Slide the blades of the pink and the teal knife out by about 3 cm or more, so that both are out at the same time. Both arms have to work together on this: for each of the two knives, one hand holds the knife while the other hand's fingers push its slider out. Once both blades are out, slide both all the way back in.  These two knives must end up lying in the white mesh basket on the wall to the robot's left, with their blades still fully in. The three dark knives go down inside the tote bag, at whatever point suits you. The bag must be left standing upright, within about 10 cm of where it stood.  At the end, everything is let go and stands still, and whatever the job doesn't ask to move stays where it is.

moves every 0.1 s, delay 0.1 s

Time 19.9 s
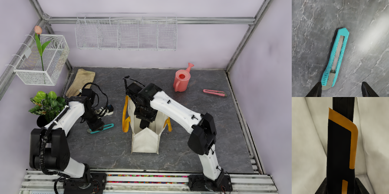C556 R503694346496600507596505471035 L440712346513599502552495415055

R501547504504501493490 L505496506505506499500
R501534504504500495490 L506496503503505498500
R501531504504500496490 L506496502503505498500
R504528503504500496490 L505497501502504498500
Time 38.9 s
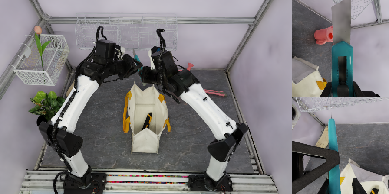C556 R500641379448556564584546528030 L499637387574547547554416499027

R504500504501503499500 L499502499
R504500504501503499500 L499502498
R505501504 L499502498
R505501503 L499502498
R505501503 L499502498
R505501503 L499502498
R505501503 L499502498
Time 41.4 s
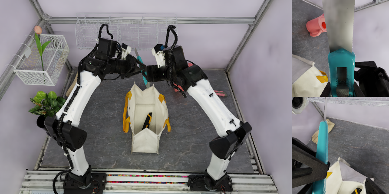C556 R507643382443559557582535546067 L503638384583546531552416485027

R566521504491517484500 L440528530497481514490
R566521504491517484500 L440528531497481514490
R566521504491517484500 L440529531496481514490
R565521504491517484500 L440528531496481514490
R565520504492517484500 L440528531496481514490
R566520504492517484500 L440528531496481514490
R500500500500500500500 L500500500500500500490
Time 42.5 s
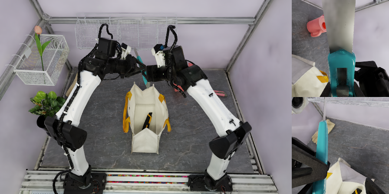C556 R507643382442558557581535546067 L503638385583547532553416485027

R506499498 L495502502
R507497496 L495502502
R510493490 L495502502
R513489483 L496502502
R519483476 L496502502
R525477469 L496502502
R527475467 L495502503
R527474467 L493504506500497502490
R523479471 L490505509501495503490
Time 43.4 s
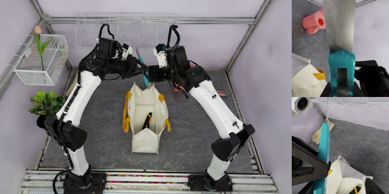C556 R509640380443558558582535545067 L504637382585545527550415485027

R519485474 L490505510502495504490
R517488475 L490504511502495504490
R516488476 L490504511502495503490
R516489476 L491504511502495503490
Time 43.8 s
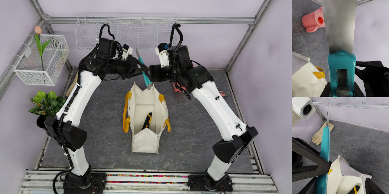C556 R510638379444557559582534545067 L504637382585545527550415485027

R516489476 L491504511502495503490
R516489476 L491504511502495503490
R516489476 L491504511502495503490
R516489476 L491504511502495503490
R516489476 L491504511502495503490
R516489476 L491504511502495503490
R516489476 L491504511502495503490
R516489476 L491504511502495503490
R500500500500500500500 L491504511502495503490
L491504511502495503490
L491504511502495503490
R503498496 L493503509502496502490
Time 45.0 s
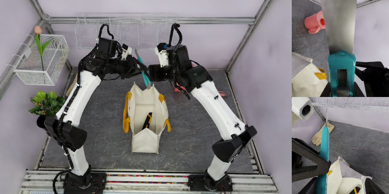C556 R509639380443557560582534545067 L503638383584546529552415486027

R505497493 L496502506502498501490
R505497493 L496502506
R505497493 L496502506
R504497490499500499509 L496502506
R503497488499500499509 L496502505
R501498485499499500505 L497502505
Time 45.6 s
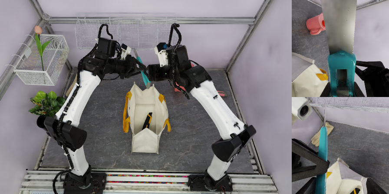C556 R510639381444557561583534545073 L502638384583547530552416487027

R498498481 L499500503
R489498473497494502500 L503495502
R475498465496489504500 L512491498504503498490
R469500462495486504500 L512491498504503498490
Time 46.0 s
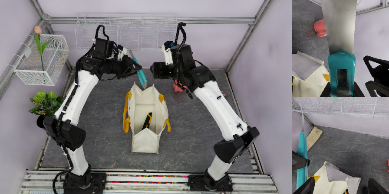C556 R518638384455557569589528535076 L498641386580550533555417491027

R466502461494485505500 L511491499504503498490
R467502463494485505500 L507491500504502498490
R469502465494485505500 L503493502503501498490
R470501466495484505500 L501494502
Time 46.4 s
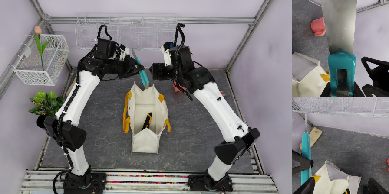C556 R517638383456557570590528534076 L501640385581549532555417488027

R470501466495484505500 L501496500
R469501466495484505500 L501497499
R469500467495484505500
R472500470495485505500
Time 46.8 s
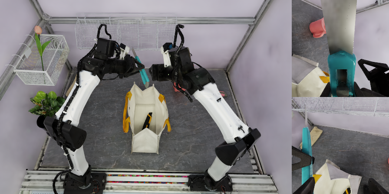C556 R515638381455557569589528535076 L501639385582547533554417486027

R480501478495488504500
R487503485495491503500
R491504490495493502500
R493504492496495502500
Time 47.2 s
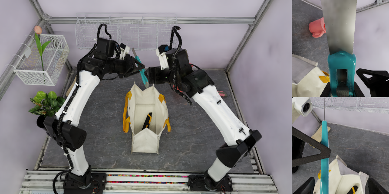C556 R511637376448556564585531542076 L501639385582547532553417486027

R495503495497496501500
R497502498
hold
hold
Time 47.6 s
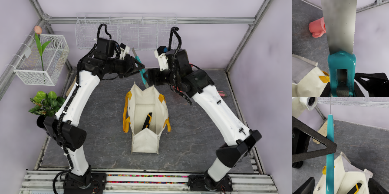C556 R509638374444557560583534544076 L501638385582547532553417486027

R500500502
R500500502
R500499502
R500499502
R500500502
R500500502
R500500502
R500500502
R502498500
R503498498
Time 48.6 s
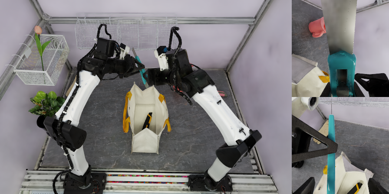C556 R509638374444557560583534544076 L501638385582547532553416486027

R509494493
R514489488
R517484483
R520478479
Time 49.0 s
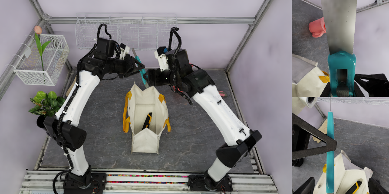C556 R510639373445559559583534544076 L501638385582547532553416486027

R528482487503500498490 L488504506500499502490
R535490496502500495490 L475507512500499504490
R538504507501500492494 L466510516501499506490
R536514512499499489500 L460516521501499507490
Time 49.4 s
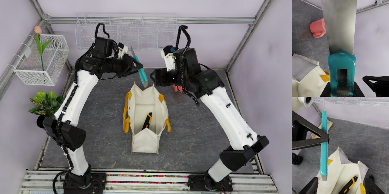C556 R517635371447560560585532543066 L497637386581547534554417486027

R532521513498497489500 L462530521499500509490
R529524514498496488500 L465539520496501511490
R528528516497495489500 L465543518496501512490
R527529515496495489500 L465541516496501513490
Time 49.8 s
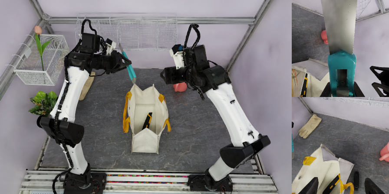C556 R529639376454565560588524541066 L485638392577551538560421485027

R528529515496494490500 L466544513496502514490
R528528514496494490500 L467547513495502516490
R528527513496494491500 L469553511494502518490
R528527512496494491500 L469558510492501520490
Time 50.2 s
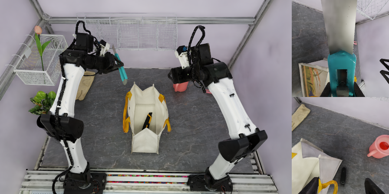C556 R539647382460572557589517542066 L475645395571559538568428485027

R528526511496493492500 L472561508491502520490
R529526511496493492500 L473562507490502521490
R529526511496493493500 L474563506489503521490
R529525510496493493500 L475563504488503521490
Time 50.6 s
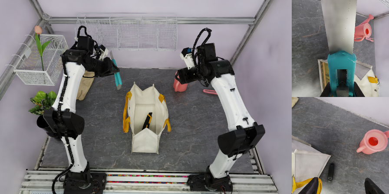C556 R549655387465577553589511543066 L468657396560572534579440487027

R529525510496493494500 L476563502488503521490
R529525509496492494500 L477564500487503521490
R529525509496492495500 L478565498486504521490
R528526508496492495500 L480569496484505521490
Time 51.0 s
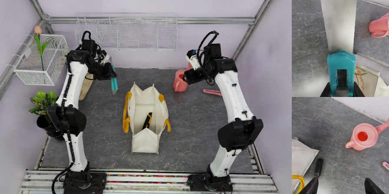C556 R559663391469582549588506546066 L462669397547583529588454488027

R528526508496492496500 L480573493482505522490
R527526508496491496500 L481573490481506522490
R527525509497491496500 L482571487481506522490
R527526509497491496500 L481568486482506522490
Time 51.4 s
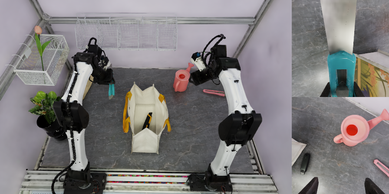C556 R570671396471585545587503550066 L458683397532593520595469489027

R527526508497491496500 L480568484481507522490
R527526509497491496500 L480567483481507522490
R527527509498491496500 L479567482480508522490
R527527509498491496500 L478567479480508522490
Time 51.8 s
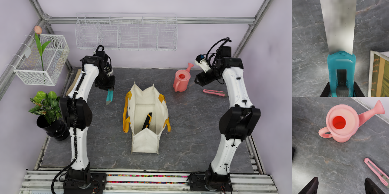C556 R580678400474587542584499555066 L454697395516598509598486487027

R526528509498491496500 L482552482483506517490
R526526512499491496500 L486538484486504512490
R527527512499492496500 L490526487490503508490
R527527512499492496500 L492521489491502506490
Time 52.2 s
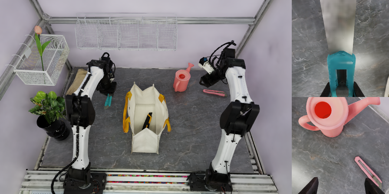C556 R589686404476589540580495560066 L451707393504600501599496483027

R528528511499493496500 L493520489491502505490
R528529511499493495500 L494520489491502505490
R529529510499493495500 L495518489492502504490
R530529511500493494500 L497513491494502503490
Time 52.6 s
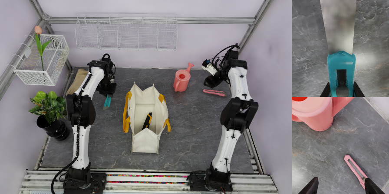C556 R598694409479590539577491564066 L450709392501600498598499482027

R529528510500494493500 L498506493496501501490
R526526508499495494500 L499502496
R522522506499496495500 L500502498
R515515503499497496500
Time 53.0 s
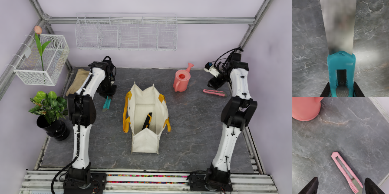C556 R607701413482591539573486567066 L449712390499600494598500481027

R513514500498497497500
R512513500499498498500
R512514500498498498500
R512517498497499498500
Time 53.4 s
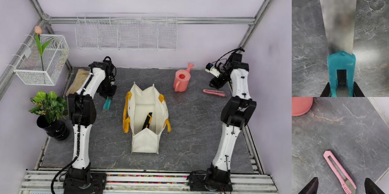C556 R610703415485591540571482569066 L449712390499600493598500481027

R511517498497499499500
R510516497497499499500
R510514498498499499500
R510512499
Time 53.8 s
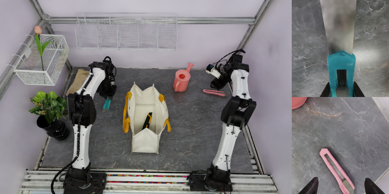C556 R612706415486591539570481569066 L449712390499600493598500481027

R508511498
R506510497
R505509496
R504509496497499500500
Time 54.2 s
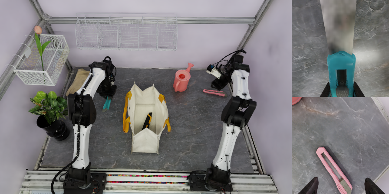C556 R614706416487591540569480569066 L449712390499600493598500481027

R504509496497499500500
R503510495497500500500
R502510493496500501500
R501508493496500501500
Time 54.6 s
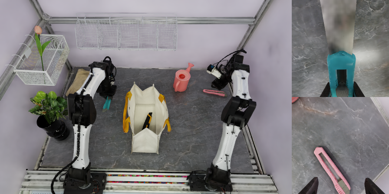C556 R614707416487591540569479570066 L449712390499600493598500481027

R500505495497500501500
R499504497
R499502499
hold
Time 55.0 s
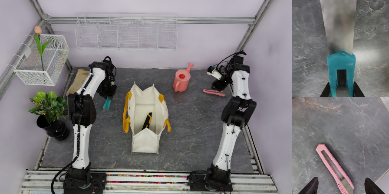C556 R615709414486592537569482570066 L449712390499600493598500481027

R499497501
R499497502
R499497502
R499497502
R499497501
R499497501
hold
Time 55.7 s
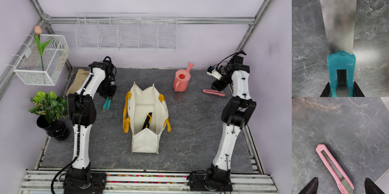C556 R615709415486592537569482570066 L449712390499600493598500481027

hold
R499504500499500500500 L500505500
R499510499498499501500 L499511500
R499522498496499501500 L499523500
R498534497494499502500 L500530501
R497540496493498502500 L501530504
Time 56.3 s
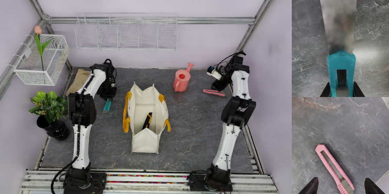C556 R615711415486592536569483570066 L449717389498600490598500481027

R497542495493498502500 L501527507504500500490
R498539496495498502500 L501521509505500500490
R498535498497499501500 L501519508504500500490
R499528499 L501515507504500500490
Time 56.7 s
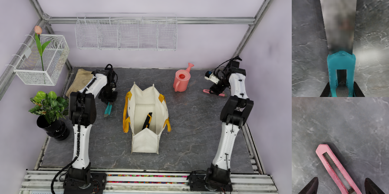C556 R614721413484594530569489572066 L449726388498600491598500481027

R499522501 L500512506
R500515501 L500508504
R499510502 L500506503
R499510500 L500505503
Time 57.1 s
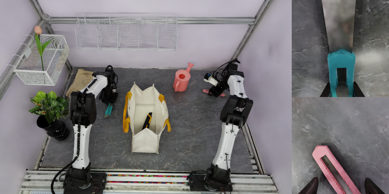C556 R614725413484594530569489572066 L449728389499600492598500481027

R498510498 L500504503
R499510498 L500504503501500500528
R498510497 L499504503501500500528
R499507498 L499503502501500500524
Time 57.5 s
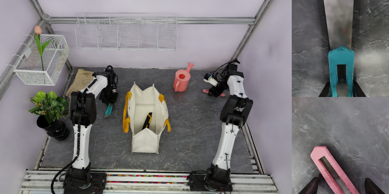C556 R615726413484594530569489572066 L449729389498600493598500481041

R498506499 L500502500
R499506498 L501502499
R499506498 L501502499
R500506498 L500502499
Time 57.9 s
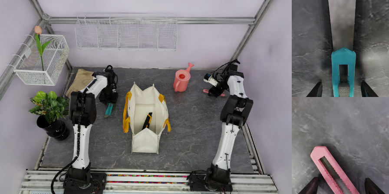C556 R615726413483594530569489572066 L448729390498600493598501481053

R500506498499499500460 L500502499
R500506498499499499460 L500502499
R501505499499500499460 L500502499
R501503498498500499473 L500502499
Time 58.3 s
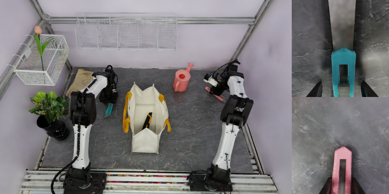C556 R614727414482593531568489572027 L448729390498600493598501481053

R501503497498500499475 L500502499
R501503498498500499475 L500502499
R501503499499500499475 L501502499
R501503499 L501498499
R501503499 L500494499
R501503499 L500489499
R501502499 L500485500
R501502499 L501482500
R501502499 L501479501
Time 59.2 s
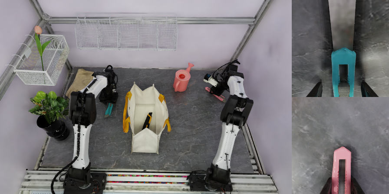C556 R614727414482593531568489572026 L448728390498600493598501481053

R500502499 L501478500
R501502499 L501477500
R501502499 L500477499
R500502499 L500477500
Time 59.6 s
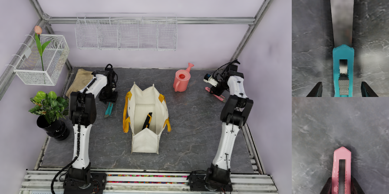C556 R614727414482593531568489572026 L448726390498600493598501481053

R500502499 L501479500
R500502499 L501482499
R500502499 L500485499
R500502499 L501485499
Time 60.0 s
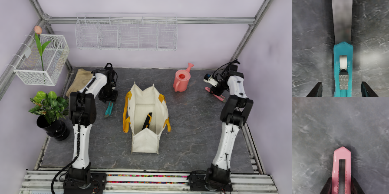C556 R614727414482593531568489572026 L448724390498600493598501481053

R501502499 L501485500
R500502499 L501485500
R500502499 L501487501
R500502499 L501490500
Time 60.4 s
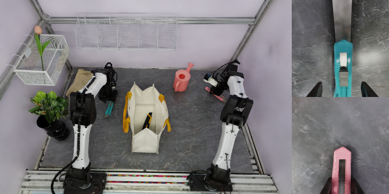C556 R614727414482593531568489572026 L448723390498600493598501481053

R500502499 L500492499
R501502499 L501494500
R501502499 L501494501
R500502499 L501494502
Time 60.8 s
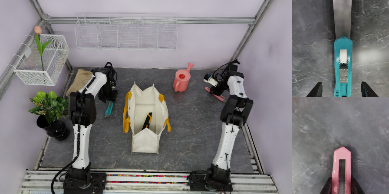C556 R614727414482593531568489572026 L448722389498600492598501481053

R500502499 L501494502
R500502499 L500495502
R500502499 L500496502
R501502499 L500499501
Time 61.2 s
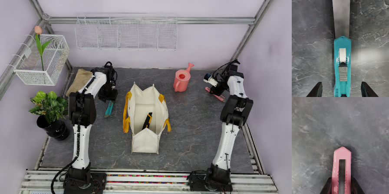C556 R614727414482593531568489572026 L449721390498600493598501481053

R501502499
R500502499
R500502499
R499487499500501500490 L500496501
R498472500501502501490 L500490501501500499500
R497464500 L500487502
R491451501503505504490 L500483500501501498500
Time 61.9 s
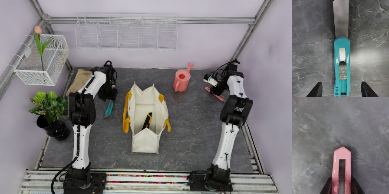C556 R615726413484594529568489572026 L449719390499600494598500481053

R483440504507508507490 L500481499502502498500
R476432506509510510490 L501479497502503498500
R478433508510508508490 L501484497501503498500
R475422508513509510490 L501484498502504498513
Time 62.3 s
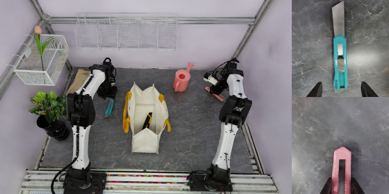C556 R613723412484595526573493568026 L450714391501600497598499480053

R480427509514506509490 L500491498501503498513
R476421509515508511490 L500488498502504497507
R479430509514506510490 L499492498501503498500
R474430508514507512490 L499489498502503498500
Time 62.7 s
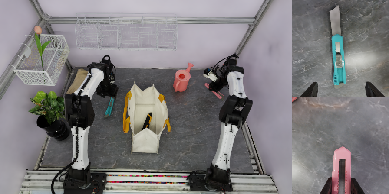C556 R609715413484594530578494562026 L451709391503600500597497477066

R468427506514509514490 L498488498503504497500
R472432505513507513490 L498491498502503497500
R469424507515508514490 L498489497503504497500
R476430509515506512490 L497496498501503498500
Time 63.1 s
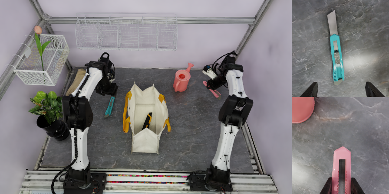C556 R603709412481593532583499555026 L451704391506600504596495474066

R477433507515506512490 L497498498501503498500
R471428505515508514490 L498494498502504497500
R475433505514506513490 L497496498502503497500
R469425506516507514490 L497490499504504497500
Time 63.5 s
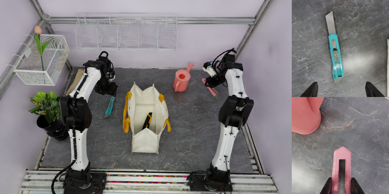C556 R599704412478591535588503548026 L452702390508599506596494471066

R474431507516505512490 L498494501503503497500
R478435506515504511490 L498498501502502498500
R474430505515505513490 L499496501504503497500
R467425503515508516490 L499490500506505496500
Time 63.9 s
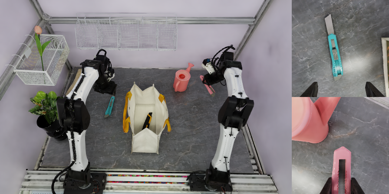C556 R594698412476589538591507542026 L452698390511599509595492469066

R470428502516506514490 L498491501505504497500
R476432503516503512490 L498494503504503497500
R475430503516504513490 L498494503505504497500
R470429502516507515490 L499492502506505496500
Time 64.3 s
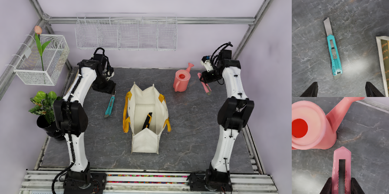C556 R588693412473587542593512535026 L452694389514598513593491465066

R474433501515505514490 L498493502506504497500
R466426501516505515490 L499487502507505496500
R474430503517503513490 L499493504505504497500
R471429501516505514490 L500493502506505496500
